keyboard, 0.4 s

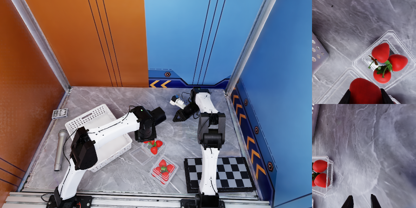R 107 840 576, -63 77 -3, 54 47 70, 23. L -61 809 433, -3 99 14, 99 1 15, 35. Camera 920, -1 77 64, 100 1 0

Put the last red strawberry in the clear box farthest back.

R> x1 L> a1 f31 w1 k1 j2 x8
